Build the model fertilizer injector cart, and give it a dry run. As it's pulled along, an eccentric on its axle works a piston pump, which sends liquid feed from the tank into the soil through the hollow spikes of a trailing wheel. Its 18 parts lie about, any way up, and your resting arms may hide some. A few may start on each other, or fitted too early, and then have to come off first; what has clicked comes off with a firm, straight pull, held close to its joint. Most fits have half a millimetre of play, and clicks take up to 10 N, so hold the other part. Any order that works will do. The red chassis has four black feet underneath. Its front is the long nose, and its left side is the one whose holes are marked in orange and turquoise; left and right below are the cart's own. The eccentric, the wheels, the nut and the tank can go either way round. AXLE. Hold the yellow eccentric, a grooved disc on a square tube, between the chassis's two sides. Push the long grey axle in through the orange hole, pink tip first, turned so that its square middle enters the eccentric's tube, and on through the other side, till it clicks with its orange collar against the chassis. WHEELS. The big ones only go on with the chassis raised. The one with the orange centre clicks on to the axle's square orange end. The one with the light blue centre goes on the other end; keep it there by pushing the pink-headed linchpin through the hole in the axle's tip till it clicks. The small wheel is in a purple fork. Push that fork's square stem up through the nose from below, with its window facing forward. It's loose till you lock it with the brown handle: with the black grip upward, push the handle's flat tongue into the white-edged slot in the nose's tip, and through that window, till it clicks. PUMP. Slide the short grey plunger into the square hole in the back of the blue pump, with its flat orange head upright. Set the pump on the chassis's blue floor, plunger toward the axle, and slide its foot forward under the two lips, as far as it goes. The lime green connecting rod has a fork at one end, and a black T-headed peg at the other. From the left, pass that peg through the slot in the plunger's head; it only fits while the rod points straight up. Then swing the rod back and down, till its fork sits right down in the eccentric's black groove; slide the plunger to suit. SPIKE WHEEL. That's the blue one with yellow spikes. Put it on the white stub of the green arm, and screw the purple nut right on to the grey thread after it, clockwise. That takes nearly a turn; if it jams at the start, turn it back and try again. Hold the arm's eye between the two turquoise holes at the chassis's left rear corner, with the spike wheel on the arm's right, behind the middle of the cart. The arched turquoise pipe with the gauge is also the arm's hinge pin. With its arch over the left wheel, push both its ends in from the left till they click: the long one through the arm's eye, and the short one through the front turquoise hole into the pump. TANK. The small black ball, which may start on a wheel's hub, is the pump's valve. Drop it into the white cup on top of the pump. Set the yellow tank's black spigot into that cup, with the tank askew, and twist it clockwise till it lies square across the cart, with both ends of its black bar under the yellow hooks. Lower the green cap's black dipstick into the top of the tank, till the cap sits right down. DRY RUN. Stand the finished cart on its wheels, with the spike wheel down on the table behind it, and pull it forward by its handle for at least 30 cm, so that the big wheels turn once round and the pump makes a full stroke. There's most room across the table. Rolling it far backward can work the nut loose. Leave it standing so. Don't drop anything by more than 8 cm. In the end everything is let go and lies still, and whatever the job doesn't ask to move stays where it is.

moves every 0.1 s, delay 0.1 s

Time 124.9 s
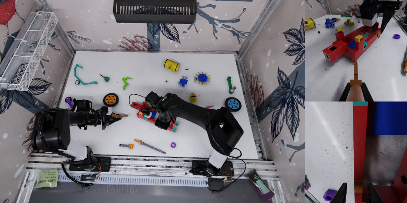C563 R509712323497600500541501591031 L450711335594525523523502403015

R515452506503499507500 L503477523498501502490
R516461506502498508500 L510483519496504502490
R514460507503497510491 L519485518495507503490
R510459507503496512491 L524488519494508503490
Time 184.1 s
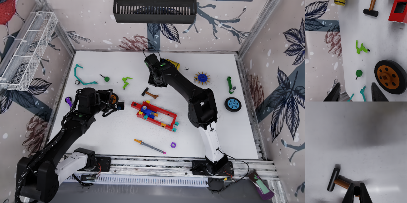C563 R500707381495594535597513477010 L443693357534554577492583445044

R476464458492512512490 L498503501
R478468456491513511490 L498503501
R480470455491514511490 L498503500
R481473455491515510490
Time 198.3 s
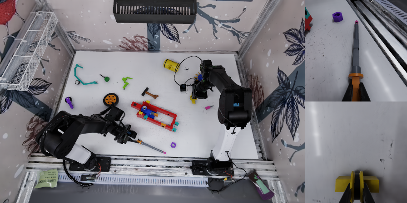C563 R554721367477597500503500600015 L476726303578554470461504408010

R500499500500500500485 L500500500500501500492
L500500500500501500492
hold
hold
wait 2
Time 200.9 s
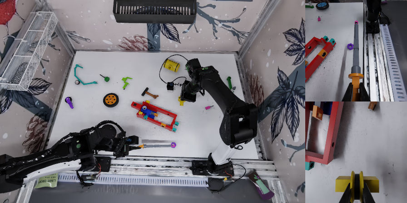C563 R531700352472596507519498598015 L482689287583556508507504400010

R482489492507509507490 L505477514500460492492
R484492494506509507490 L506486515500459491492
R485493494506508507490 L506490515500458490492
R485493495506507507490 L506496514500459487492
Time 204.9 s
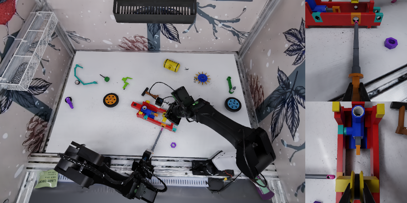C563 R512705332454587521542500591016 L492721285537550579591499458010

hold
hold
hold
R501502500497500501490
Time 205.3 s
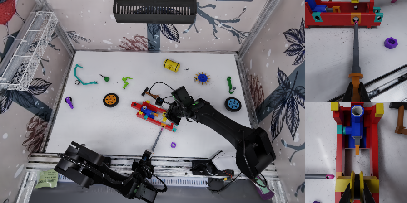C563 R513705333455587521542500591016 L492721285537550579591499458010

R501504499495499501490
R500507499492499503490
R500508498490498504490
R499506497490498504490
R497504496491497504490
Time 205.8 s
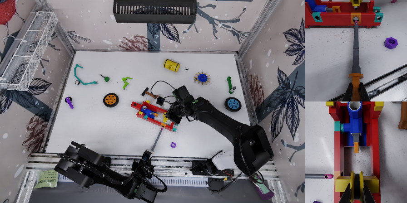C563 R514709333454587515544507590016 L492721285537550579591499458010

R495500497494497504490
R495498498496497503490
R496496498498497503490
R497496499499497502490
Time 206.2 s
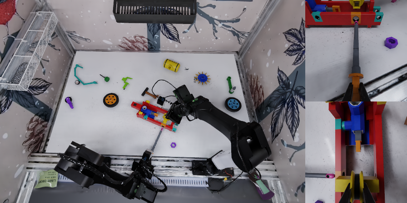C563 R513710332452587511543512590016 L492721284537550578591499458010

R497498499499497502490
R497500499499498502490
R498502499
R498503500
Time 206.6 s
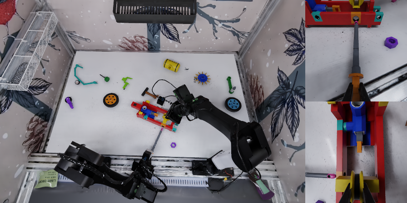C563 R513709332451587511542513590016 L492721284537550578591499458010

R498505500
R498506500
R499505501
R500505501
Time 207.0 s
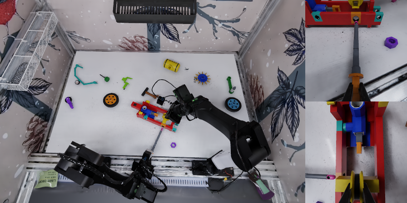C563 R513710333451586511542513590016 L492721284537550578591499458010

R501505501500498500490
R501505500501498499490
R500505500503498499490
R500505500505499498490
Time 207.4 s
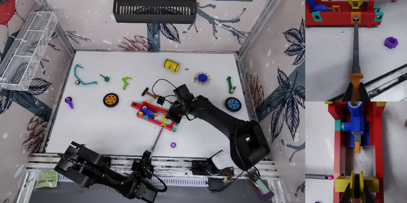C563 R513710333451586511542512590016 L492721284537550578591499458010

R500506500507499497490
R501505501508500497490
R500502501509500497490
R500500502509500498490
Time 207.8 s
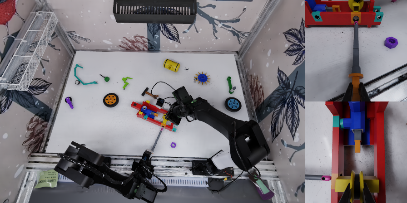C563 R513713333453587514541507591016 L492721284537550578591499458010

R499501501507500499490
R499503500505501499490
R500502500504501500490
hold
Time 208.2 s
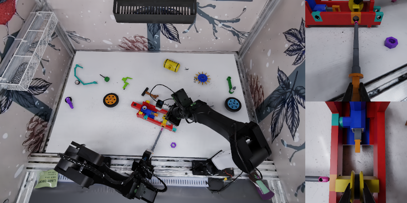C563 R513714332455587517541503591016 L492721284537550578591499458010

hold
R500498500
R500498500
R500498500
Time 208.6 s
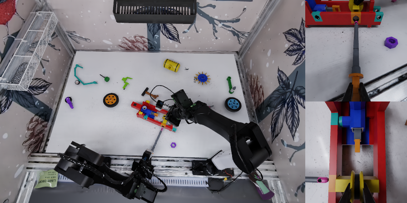C563 R513714332455587519541502591016 L492721284537550578591499458010

hold
hold
hold
hold
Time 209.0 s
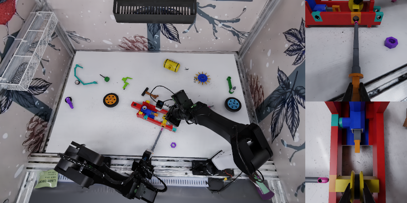C563 R513713332454587520542501591016 L492721284537550578591499458010

R500502500
R500505500499500499490
R500508500
R500510500
R500511500
R500510500
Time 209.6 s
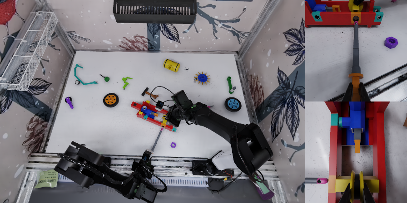C563 R513714332454587521542500591016 L492721284537550578591499458010

R500508500
R500507500
R500507500
R500507500
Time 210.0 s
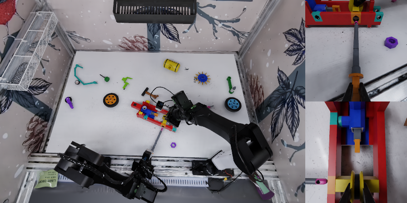C563 R513715332454587520542501591016 L492721284537550578591499458010

R500506500
R500503499
hold
hold
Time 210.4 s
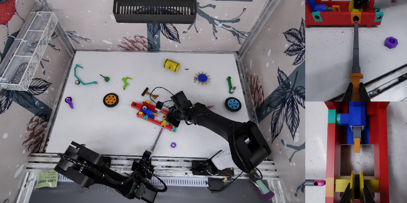C563 R513716333455587520542501591016 L492721284537550578591499458010

R501501499 L502499503501499501492
R501502500501500500490 L503499506502499502492
L503499505
L503499504
R502501499 L504498502
R502501498 L504498503
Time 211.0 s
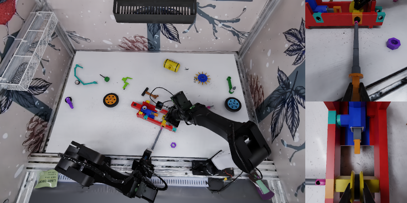C563 R513716333454587520541501591016 L492721286535550579591501459010

R502501498 L505498504
R502501498499500499490 L505498505
R502501498 L506498505
R502501498 L506498506
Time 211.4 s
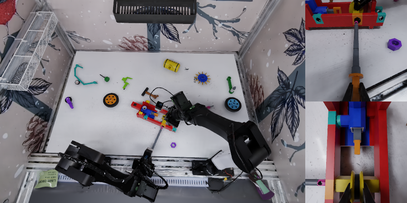C563 R512717333454586521541500591016 L492721287535550579591502459010

R502501497 L505498506
R502501497 L505498506
R502501498 L503499504
R502501498 L502499503
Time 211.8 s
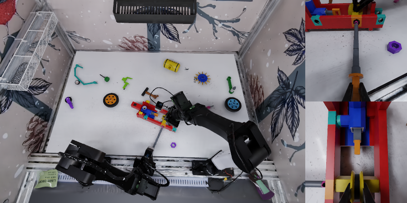C563 R512717333454586521541500591016 L493721288535550579591502459010

R502500499 L501499502
L501499501
hold
hold
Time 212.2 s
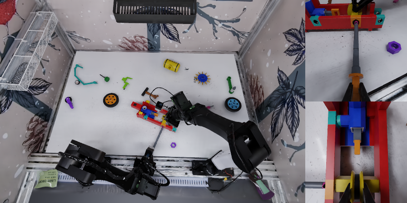C563 R512716333454586521541500591016 L494721288535550579591502459010

hold
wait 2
R502500499
R503501499 L500499501501499501492
R502501498 L501499503
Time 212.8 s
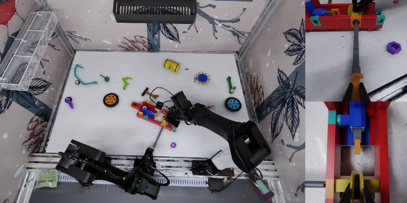C563 R513716333454587520542501591016 L494721288535550579591502459010

R502501497 L501499504
R501502496 L502499505
R501502496499499500490 L503499505502500501492
R501503496 L503499505
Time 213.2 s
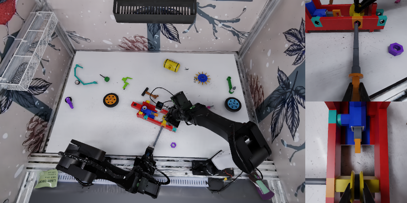C563 R513716332455587520542501591016 L494721290534550580591502460010

R501503496 L503499506
R500503496 L503499506
R500503496 L503499506
R501503496 L503500507
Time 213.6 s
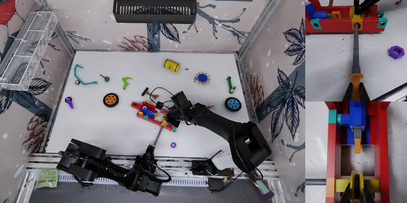C563 R513716332455587520542501591016 L495721291533550580592503460010

R501503496 L503500508
R501503496 L504500510
R501503496 L504499512
R501503497 L505499513
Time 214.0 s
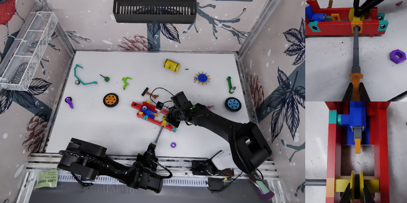C563 R513716332454586521542500591016 L496721294533549581592503460010

R501503497 L505500514
R501503497 L504500510
R500503496 L503500509500500499492
R501503496 L503500509
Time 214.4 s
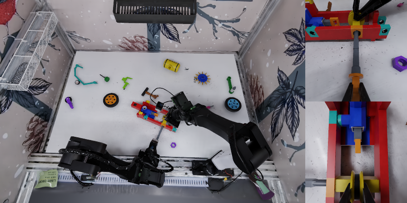C563 R513716332454586521541500591016 L497721297533549581591504460010

R501503497 L504499509
R501503497 L504499510
R501503497 L503500509
R501503497 L502500507
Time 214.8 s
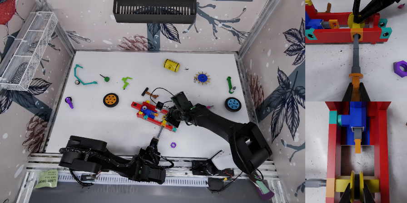C563 R513716332454586521541500591016 L499721300533549581592504460010

R501503497 L501500504
R501503497 L501500504
R502502500 L502500502499500499492
R502501502500501500490 L502501501
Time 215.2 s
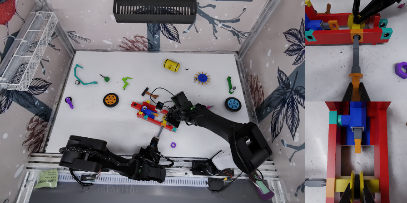C563 R513716332454586521541500591016 L499721300533549581591505459010

R502501501
hold
hold
hold
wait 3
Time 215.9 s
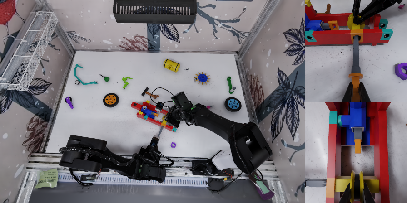C563 R513716332453586521541501591016 L499721301534549581591504460010

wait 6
R501502500
R502503499 L501500500499501501492
R501503496499499500490 L501499503499500501492
R501504492497499500490 L502498506500499500492
R501506489495498500490 L502497508
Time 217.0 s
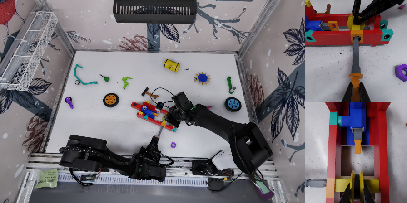C563 R513716332453586521541501591016 L499721301533549581592504460010

R501507486494498500490 L502496509501498499492
R501507486494498500490 L502497509
R501507486494498500490 L502497510
R501507486494498499490 L503497511
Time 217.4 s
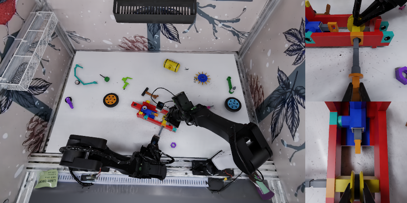C563 R513716332452585521541501591016 L500720302534549580592503460010

R501507486494498499490 L503497512
R500507486494498499490 L503496514
R500506487494498500490 L504496515
R500506487494498500490 L505496517502498498492
